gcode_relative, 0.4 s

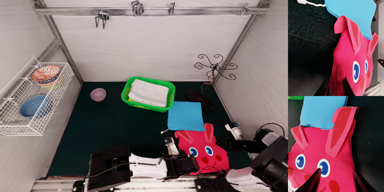R 197 -383 66, 39 49 -78, 16 -87 -46, 64. L 148 -142 58, 57 -43 -70, 14 -79 60, 19. Camera -58 60 793, 64 -1 -77, -1 -100 0

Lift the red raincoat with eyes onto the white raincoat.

T1 G91 G1 X1.5 Y0.2 Z-10.1 A0.1 B0.0 C0.3 S63.6
T2 G91 G1 X0.2 Y0.0 Z0.2 A0.0 B0.0 C0.0 S0.0
